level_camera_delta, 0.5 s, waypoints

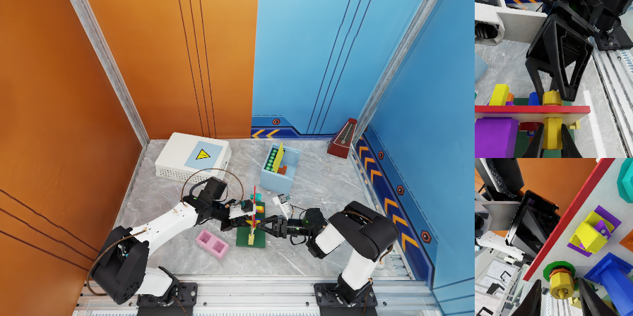R 81 763 324, -100 1 8, 5 83 55, 41. L 32 756 331, 81 59 -6, -7 0 -100, 18. Camera 900, 0 77 64, 100 0 0

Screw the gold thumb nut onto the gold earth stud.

R499499502637500489501 L500500500500500500482
